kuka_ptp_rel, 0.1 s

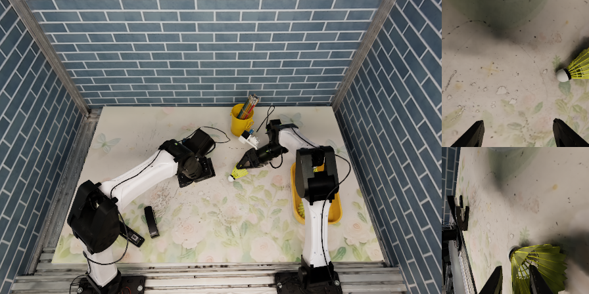R joints 7 132 99 -60 -54 -25, 404 -121 56, -14 80 -59, 43 -49 -76, 27. L joints -41 108 90 -55 -2 -55, 327 34 121, 24 -17 -96, 22 -95 22, 70. Camera -107 -22 926, 57 -2 -82, -2 -100 1

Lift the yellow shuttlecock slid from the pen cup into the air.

R: PTP_REL {A1 -0.96, A2 -2.08, A3 -0.03, A4 -1.53, A5 0.88, A6 -1.07}
R: GRIP(43.3)
L: PTP_REL {A1 -0.54, A2 1.46, A3 1.28, A4 0.42, A5 -0.03, A6 2.20}
L: GRIP(69.6)
